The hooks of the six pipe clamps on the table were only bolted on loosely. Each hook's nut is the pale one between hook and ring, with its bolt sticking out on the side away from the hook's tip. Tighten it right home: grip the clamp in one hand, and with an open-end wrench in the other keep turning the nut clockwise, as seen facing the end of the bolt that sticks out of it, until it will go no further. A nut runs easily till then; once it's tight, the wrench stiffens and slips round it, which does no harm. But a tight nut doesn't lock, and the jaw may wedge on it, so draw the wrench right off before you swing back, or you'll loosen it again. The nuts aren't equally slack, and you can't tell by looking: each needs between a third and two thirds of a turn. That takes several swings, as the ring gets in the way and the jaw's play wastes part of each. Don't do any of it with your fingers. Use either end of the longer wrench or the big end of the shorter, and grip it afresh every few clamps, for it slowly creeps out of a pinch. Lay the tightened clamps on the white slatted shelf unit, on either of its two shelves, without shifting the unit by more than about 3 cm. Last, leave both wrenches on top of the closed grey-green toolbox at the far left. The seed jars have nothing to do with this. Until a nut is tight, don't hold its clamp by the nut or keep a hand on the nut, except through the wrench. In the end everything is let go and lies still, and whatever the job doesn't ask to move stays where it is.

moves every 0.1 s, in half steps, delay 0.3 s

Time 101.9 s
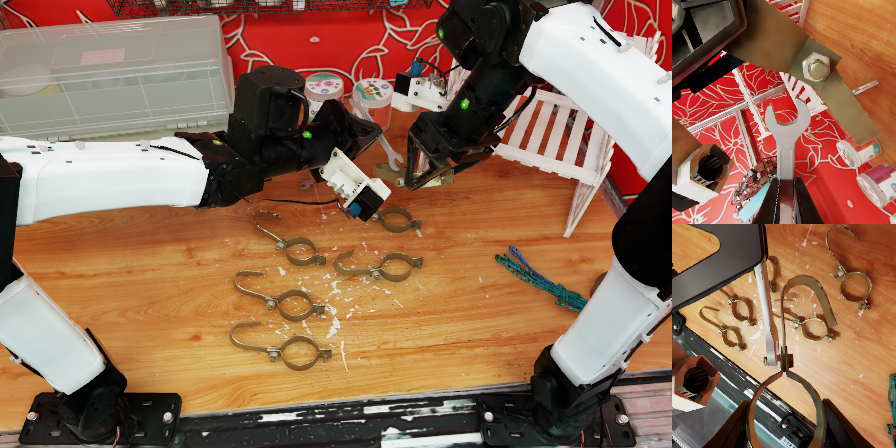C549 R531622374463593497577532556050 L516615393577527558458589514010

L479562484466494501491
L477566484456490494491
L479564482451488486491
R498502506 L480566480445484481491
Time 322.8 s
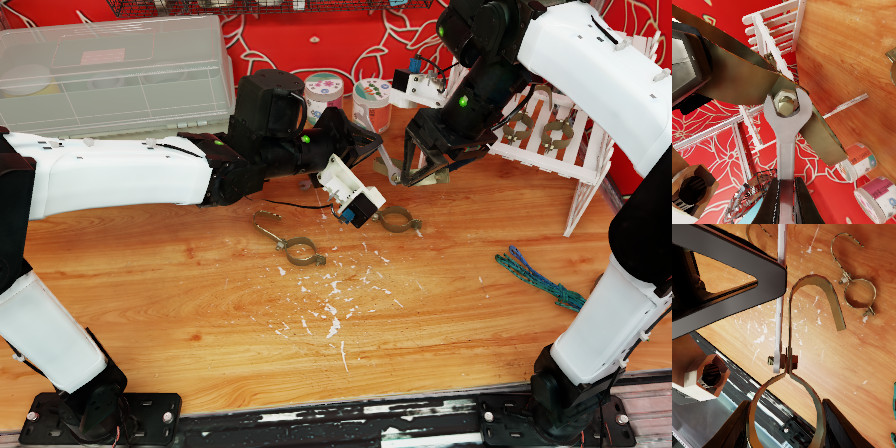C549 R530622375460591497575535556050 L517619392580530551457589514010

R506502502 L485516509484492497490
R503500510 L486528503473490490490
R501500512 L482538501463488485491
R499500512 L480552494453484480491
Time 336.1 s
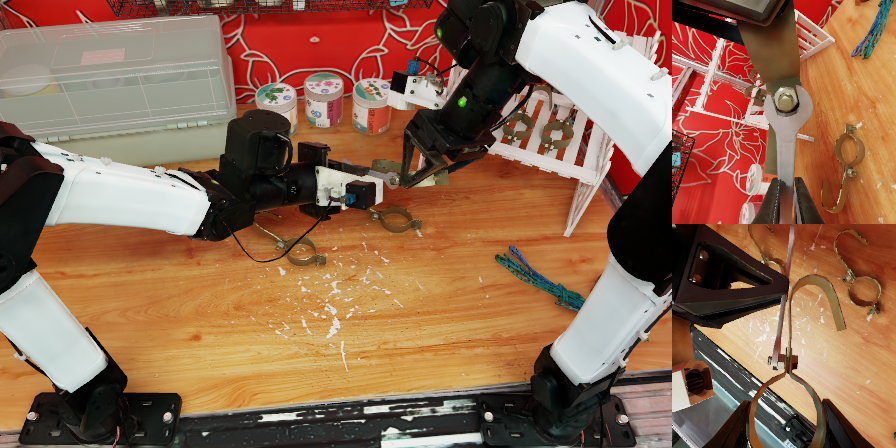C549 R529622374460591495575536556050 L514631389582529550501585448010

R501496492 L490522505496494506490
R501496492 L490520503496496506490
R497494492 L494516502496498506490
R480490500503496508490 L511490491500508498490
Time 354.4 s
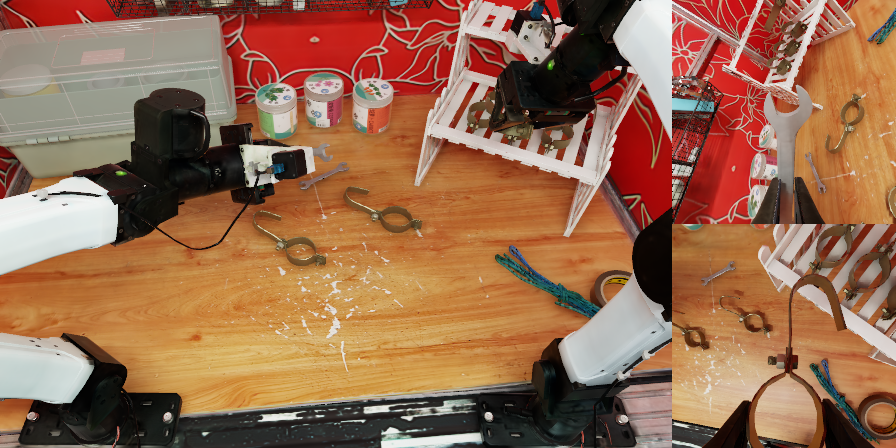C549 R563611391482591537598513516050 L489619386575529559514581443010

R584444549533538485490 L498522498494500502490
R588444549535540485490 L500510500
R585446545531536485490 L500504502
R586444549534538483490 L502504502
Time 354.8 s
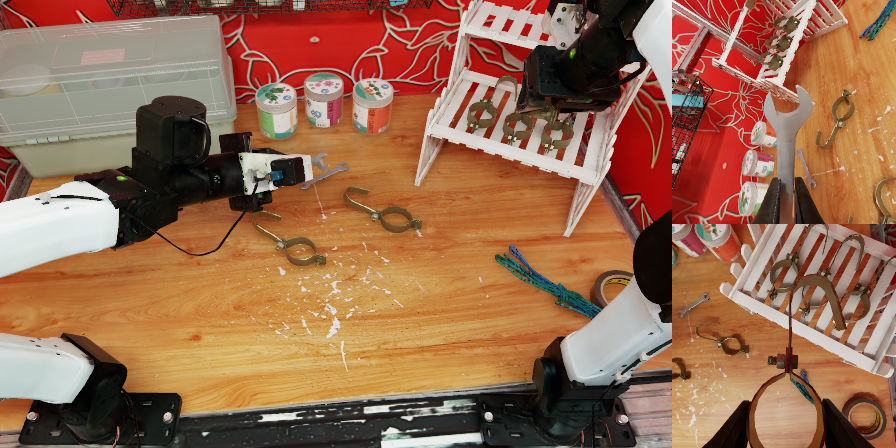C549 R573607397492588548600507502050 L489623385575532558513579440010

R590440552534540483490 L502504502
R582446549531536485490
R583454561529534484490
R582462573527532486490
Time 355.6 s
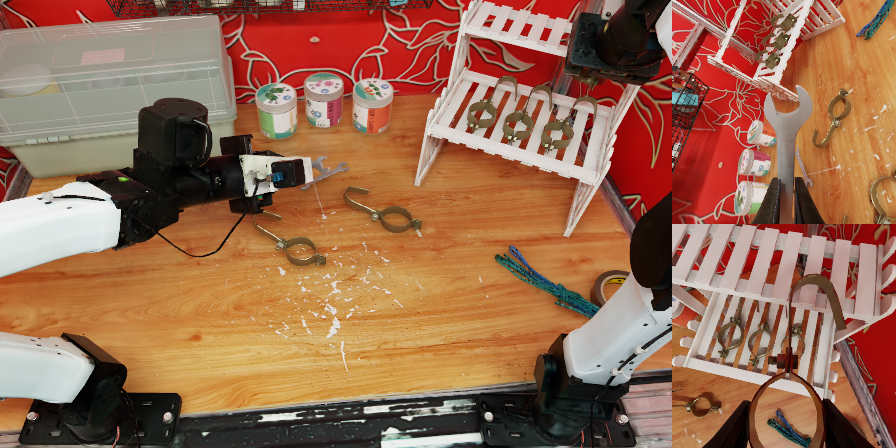C549 R590600408513577562597502477050 L489624385575533557513578438010

R567478586519520488490
R567480586519520488490
R566476582519520488490
R562480573519518490490
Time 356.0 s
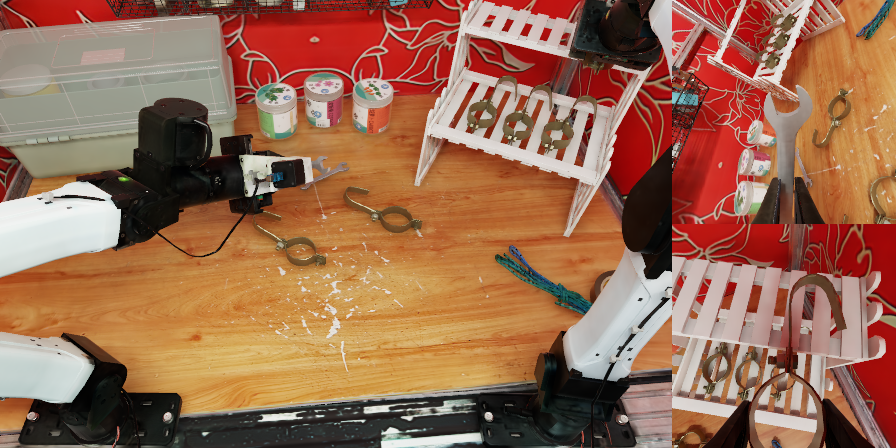C549 R597601420520574564595501469050 L489624385575533557513578438010

R557480561517518489490
R552478552517516489490
R547476540515516489490
R542482531515514491490
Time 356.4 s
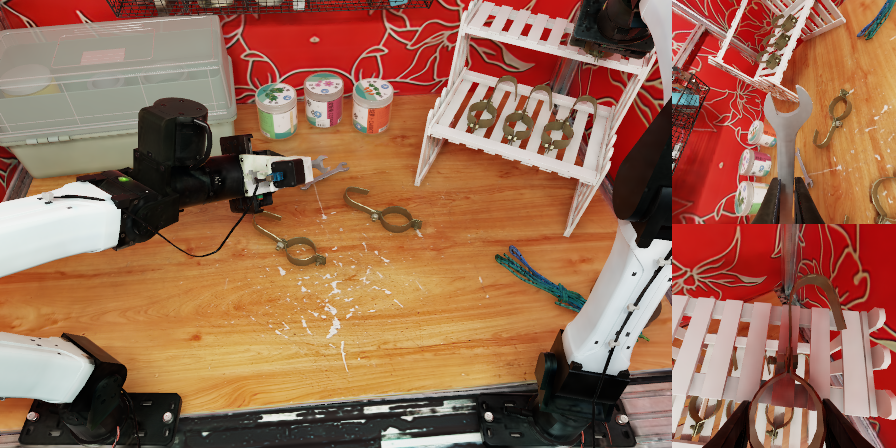C549 R602603431523572565594501466050 L489624385575533558513578439010

R538486523513514491490
R538490521513514491490
R537498517511512491490
R535508513507512491490
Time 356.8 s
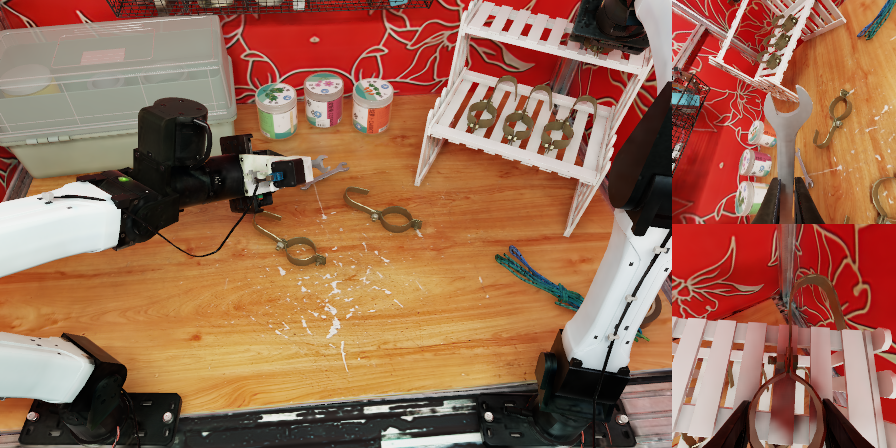C549 R605604436525571566593501464050 L489624385575533558513578439010

R533510509507512493490
R531500509509512491490
R532500505507512493490
R528500498503510492490
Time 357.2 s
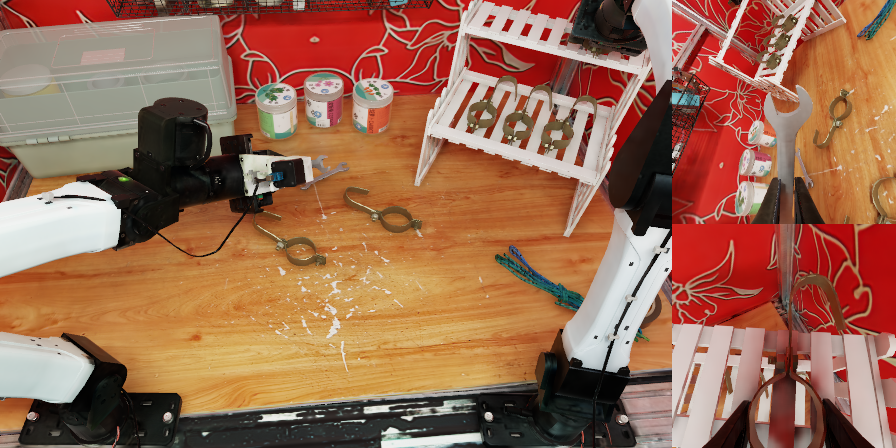C549 R605605437526569567593501463050 L489624385575533558513578439010

R527500492500510494490
R527498492500510494490
R527500492500510494490
R527498492500510494514
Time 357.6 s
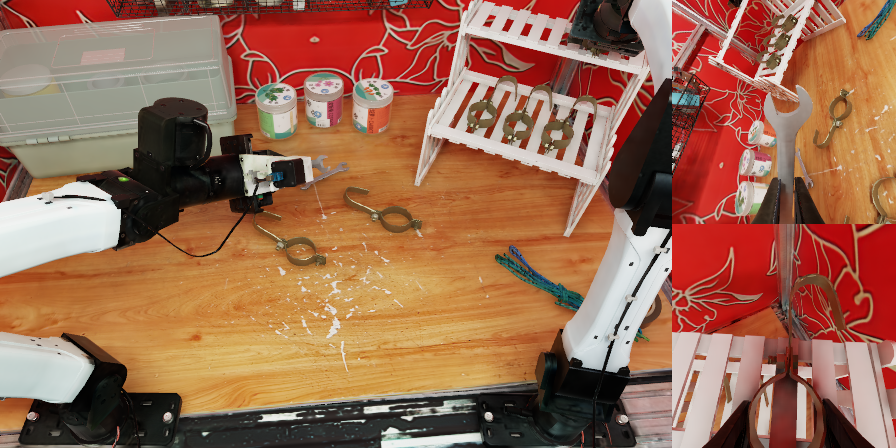C549 R606606439527567569593501463050 L489624385575533558513578439010

R527500492500510494512
R525500492500510494510
R519496493500508496500
R513496493500506496500
R508496495
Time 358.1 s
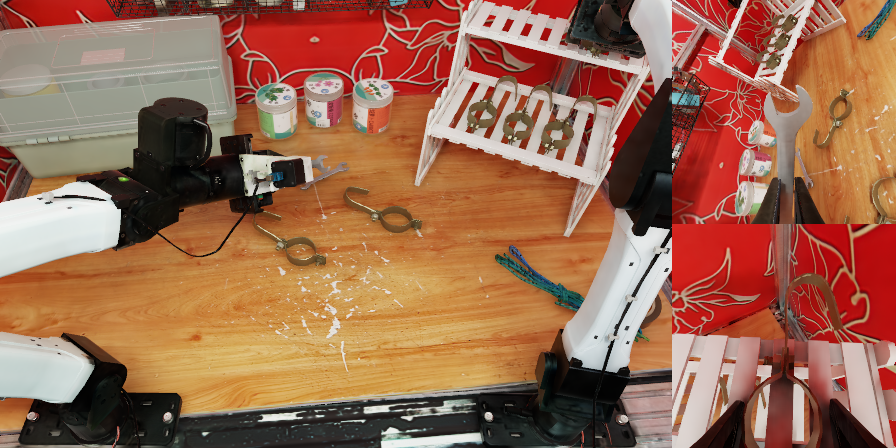C549 R607606439528567569592501461061 L489624385575533558513578439010

R504498496
R498494500
R496492502
R496492502
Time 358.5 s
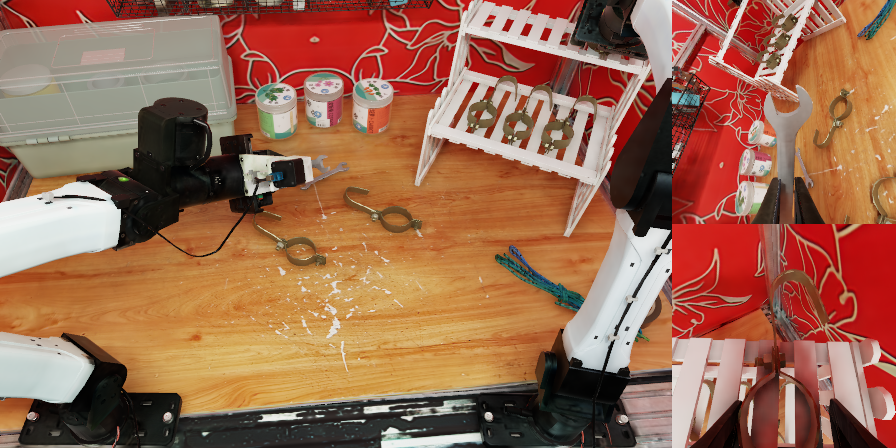C549 R609606438532567567591499458061 L489624385575533558513578439010

R496492502
R496492502
R496492502
R496492502
R498492502
R498494502
R498494502
R498496502
R500496502
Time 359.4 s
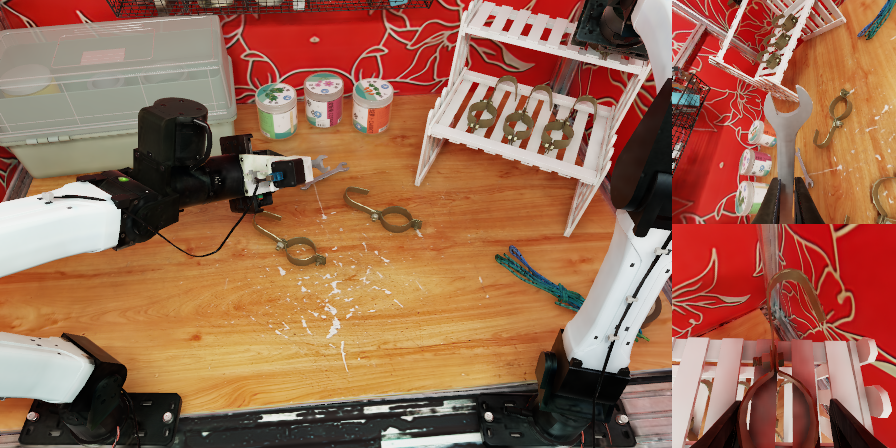C549 R610606438532567567591498458061 L489624385575533558513578439010

R500496502
R498496502
R498496502
R500496502
hold
R500496502
R498496502
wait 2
R498492498
R498488496
R490478481
R483476464
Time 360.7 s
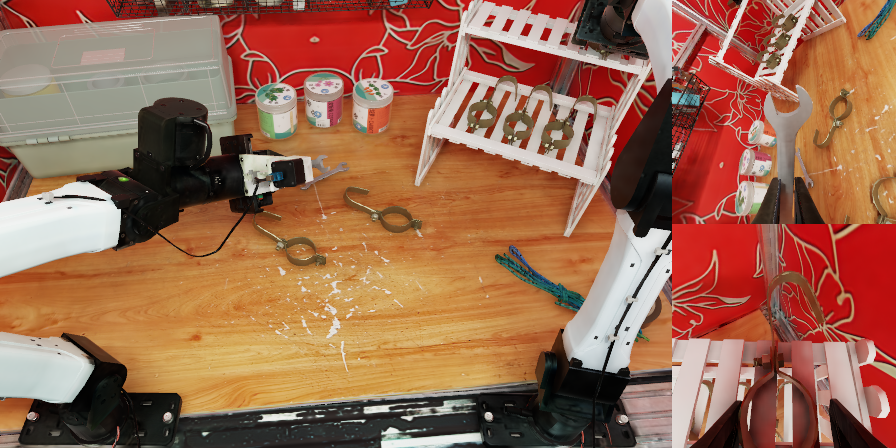C549 R610606438532566567591498458061 L489624385575533558513578439010

R473480440
R462486425
R460504426492500501500
R462526425490502501500
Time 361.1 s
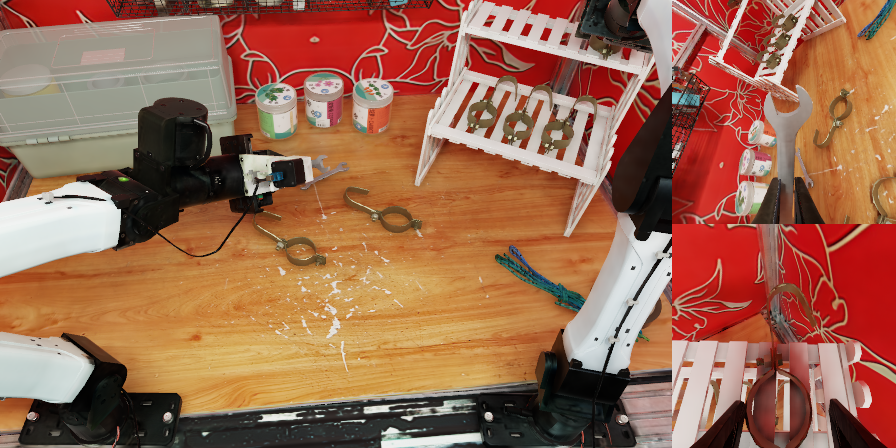C549 R609601436533564569591499458061 L489624385575533558513578439010

R466546425488504501500
R464558421486504501500
R476542448490504501500
R480542450492504499500
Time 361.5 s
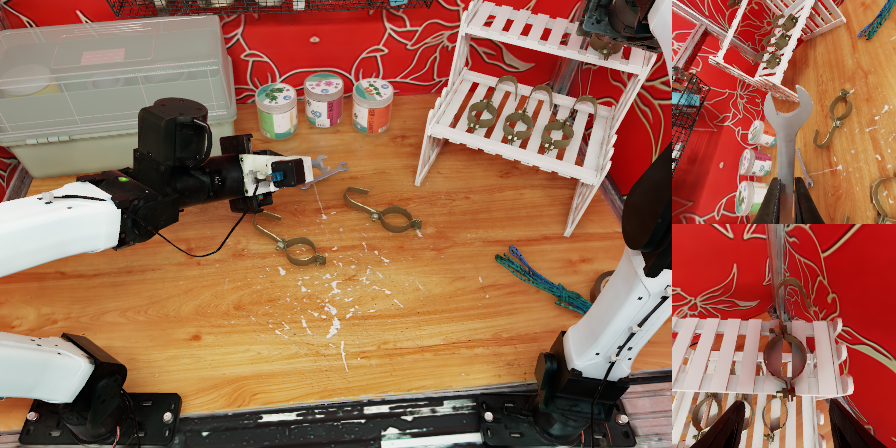C549 R603594425531562572591501460061 L489624385575533558513578439010

R480556446492506499500
R471574431490504499500
R480554452494504500500
R483546457496506498500
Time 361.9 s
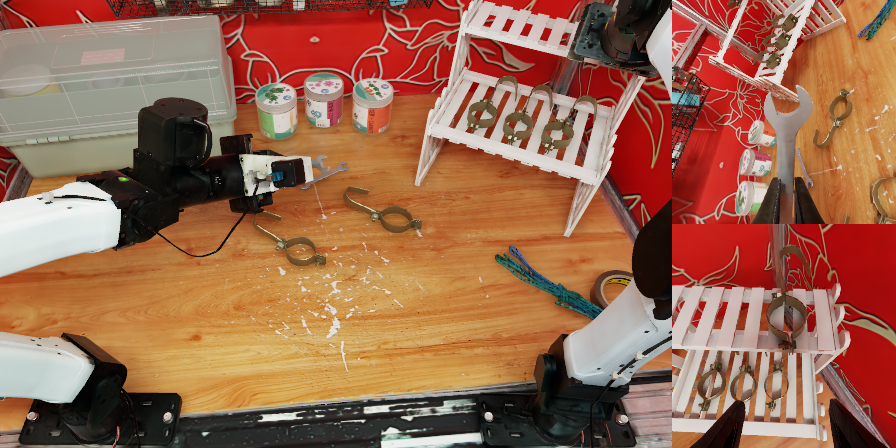C549 R597598413530564571592501460061 L489624385575533558513578439010

R483554459496506498500
R475576444494506500500
R482562454494506500500
R481558458496504498500
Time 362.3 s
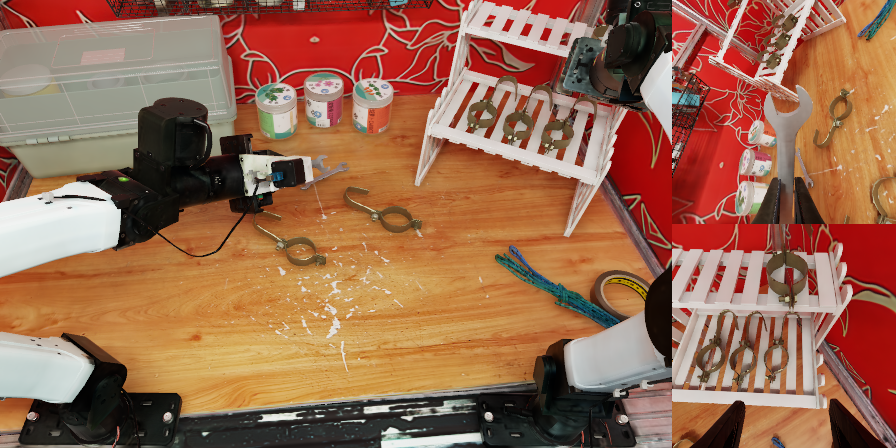C549 R593604403530564570592501460061 L489624385575533558513578439010

R477560460496502498500
R475572458494500498500
R469572467494492498500
R461568481496484496500
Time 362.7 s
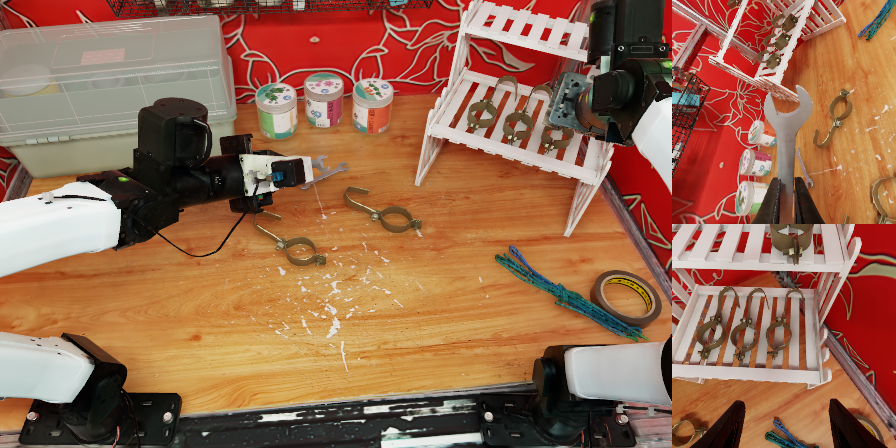C549 R588611395529564571592501461061 L489624385575533558513578439010

R452570498494470496500
R445568512494460496500
R440564521496452498500
R432564525496444498500
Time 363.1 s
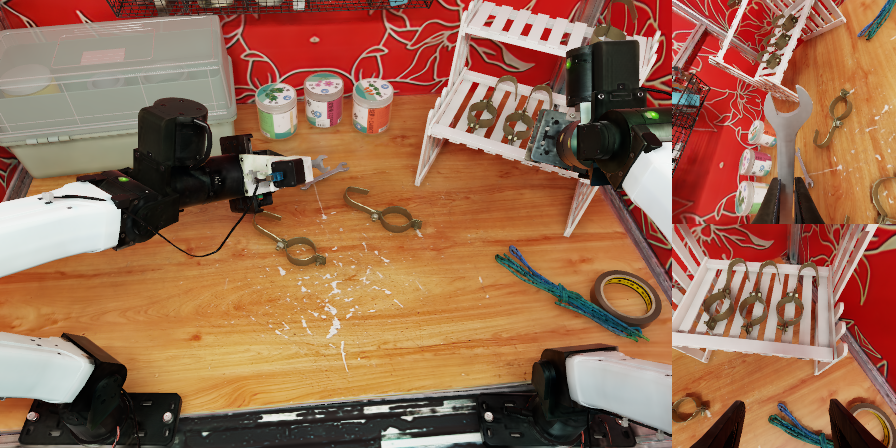C549 R582619389524565573595501468061 L489624385575533558513578439010

R426562524496440498500
R424560526498438498500
R434556523498444498505
R444554518496452498505
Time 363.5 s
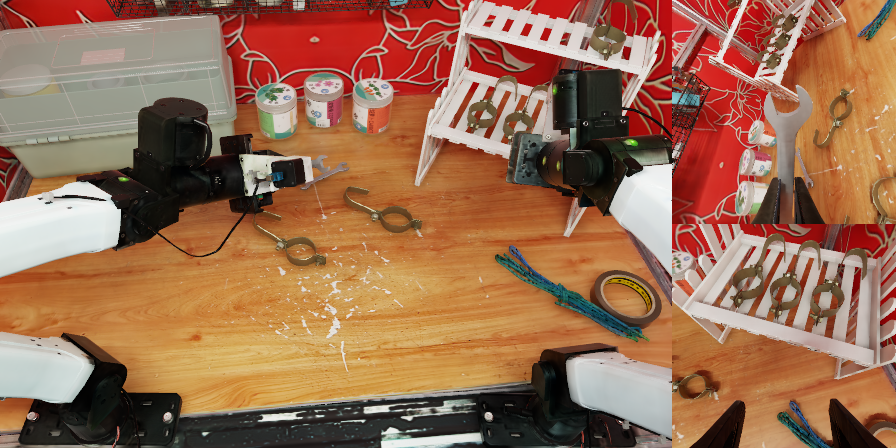C549 R574627391508565575599500489061 L489624385575533558513578439010

R453548514496458498500
R457546511496462498500
R461552509494464498500
R461554507492466497500
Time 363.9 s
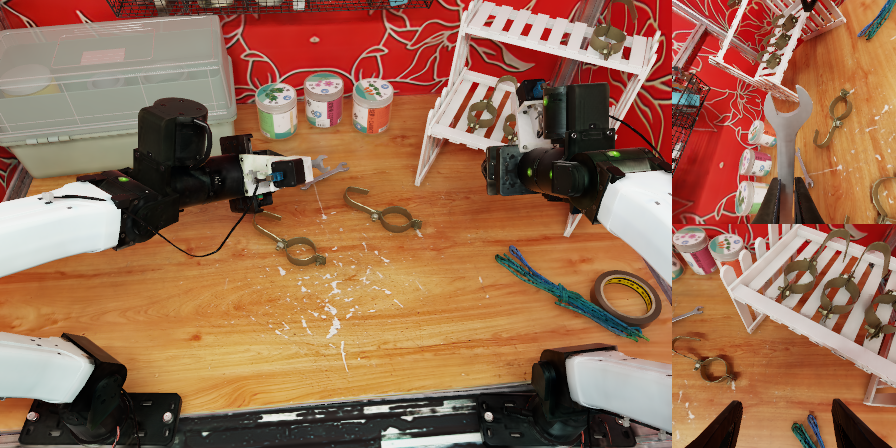C549 R565632393490564576599500514065 L489624385575533558513578439010

R463554505492466499500
R463554505494466500500
R464554503494466500500
R462556503494464500500
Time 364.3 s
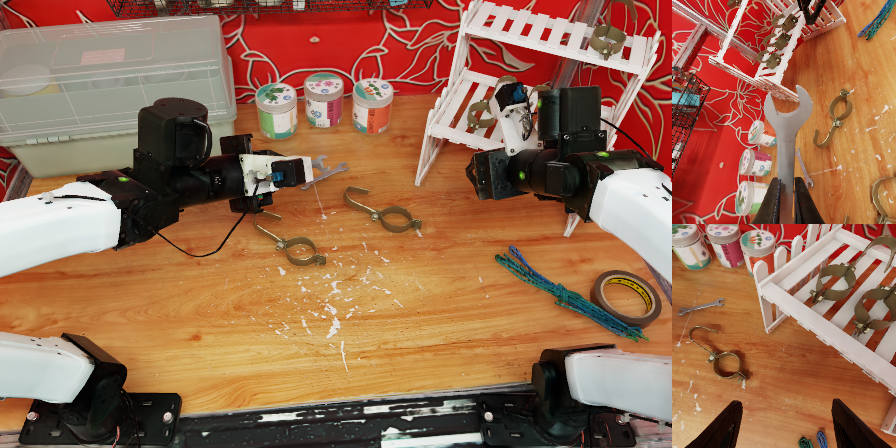C549 R560635396478564574596499529065 L489624385575533558513578439010

R462554503494464500500
R462554501494464500500
R462554499492466499500
R462554497492466499500
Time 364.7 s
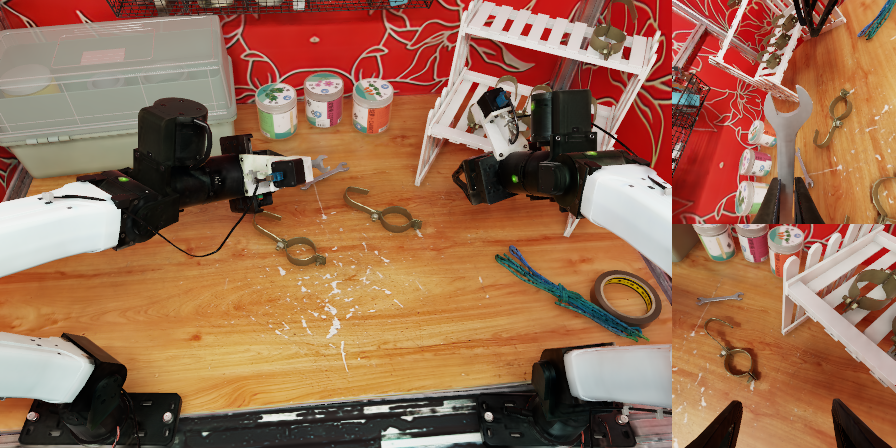C549 R555638397467564570590499543065 L489624385575533558513578439010

R462554497492466499500
R462550499494464500500
R452552502496456502500
R441556505496446502500
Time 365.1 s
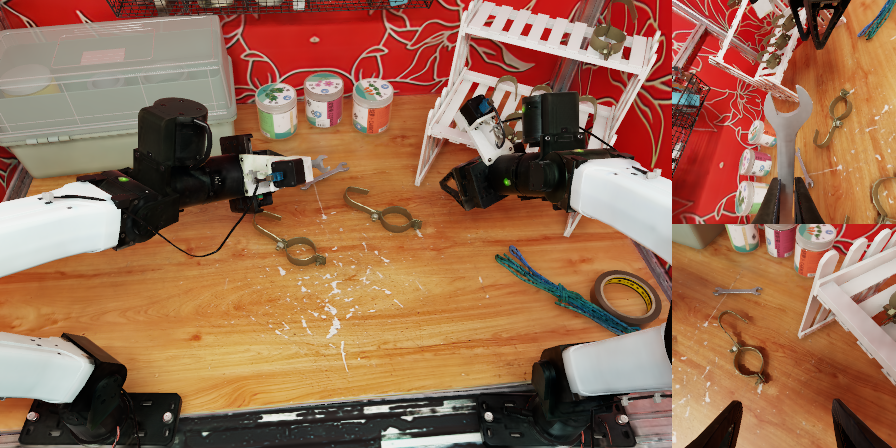C549 R551643399458565563583499556065 L489624385575533558513578439010

R431554508498440502505
R429552510500438502505
R444536499500452504500
R446536494500456504500
